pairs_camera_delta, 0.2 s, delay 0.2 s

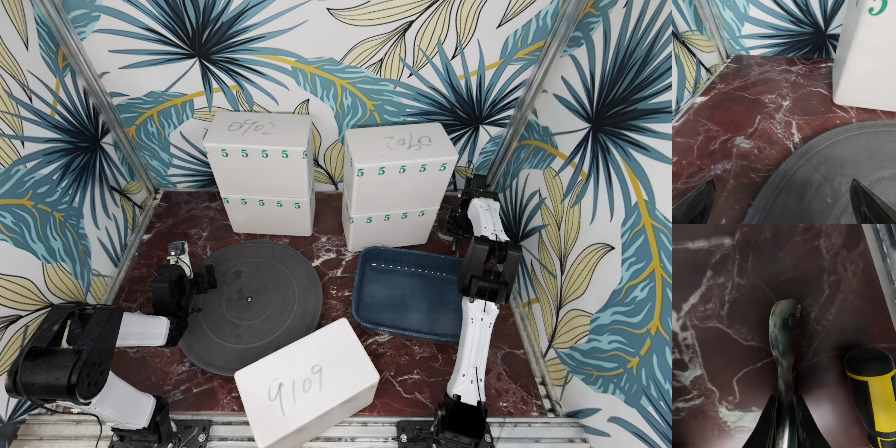R 388 27 1093, 11 36 93, 93 30 -22, 14. L -387 111 922, -18 -46 87, 98 -10 15, 94. Camera 877, 2 -63 -78

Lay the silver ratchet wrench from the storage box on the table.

R: position x=+2 y=+9 z=+15 rotation rx=+0.1 ry=+1.1 rz=+0.5 grip=-14 | L: position x=+0 y=+0 z=+0
